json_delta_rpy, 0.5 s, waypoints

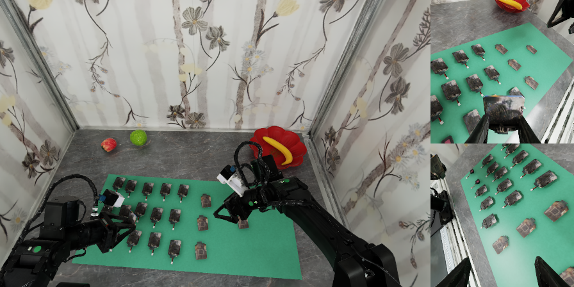R 259 -80 183, 5 74 -67, 78 -45 -44, 70. L 196 193 179, 50 -65 -57, -65 -72 26, 33. Camera -99 -41 874, 67 -1 -74, 3 -100 4

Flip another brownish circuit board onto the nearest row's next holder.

{"right": {"position": {"x": 30.9, "y": -61.1, "z": -89.9}, "rotation": {"roll": -32.3, "pitch": -5.9, "yaw": 24.0}}, "left": {"position": {"x": -4.8, "y": 68.9, "z": -79.1}, "rotation": {"roll": 23.6, "pitch": 21.2, "yaw": 20.2}, "grip": 0.23}}
